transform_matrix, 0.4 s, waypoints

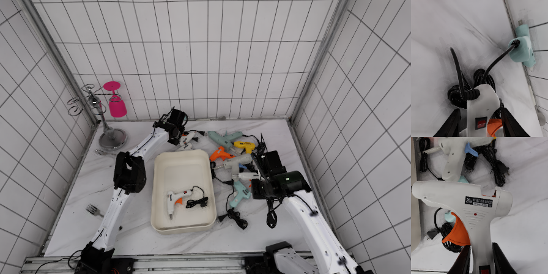R 220 -266 169, 39 1 -92, 3 -100 0, 26. L 603 86 42, 59 3 -81, 74 -42 53, 49. Camera -134 -61 891, 65 0 -76, -1 -100 -1
right matrix: 0.920 0.034 0.390 0.220 0.031 -0.999 0.014 -0.266 0.391 0.000 -0.921 0.169; gripper: 0.026
left matrix: 0.328 0.738 0.590 0.603 0.905 -0.424 0.027 0.086 0.270 0.525 -0.807 0.042; gripper: 0.049

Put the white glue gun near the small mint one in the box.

right matrix: 0.874 0.019 0.485 0.238 0.016 -1.000 0.010 -0.260 0.485 -0.001 -0.874 0.201; gripper: 0.000
left matrix: 0.332 0.732 0.595 0.607 0.898 -0.438 0.037 0.090 0.288 0.523 -0.803 0.036; gripper: 0.050
